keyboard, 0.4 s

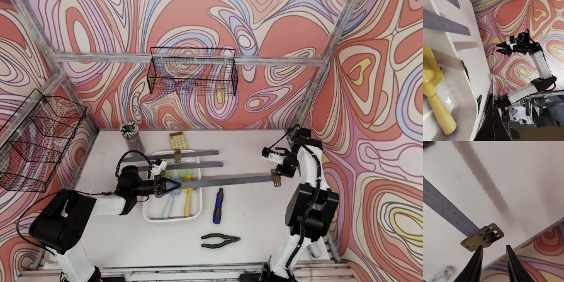R 319 763 483, -12 97 23, 47 -14 87, 35. L -116 756 401, 98 10 16, 14 -97 -21, 2. Camera 910, 2 76 64, 100 -3 0

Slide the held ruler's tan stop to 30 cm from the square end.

R> w6 k4 e31 j7 z29 L> x2
